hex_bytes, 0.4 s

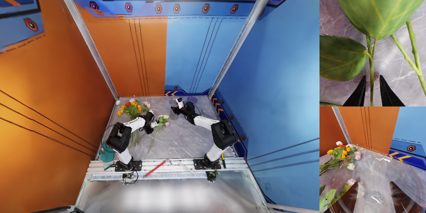R 136 703 589, -58 31 75, 80 4 60, 69. L -96 856 411, 16 98 10, 54 -1 -84, 30. Camera 878, -1 77 64, 100 1 0

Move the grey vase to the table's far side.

8498DFA6B70980981FB4A800800800800800800B13
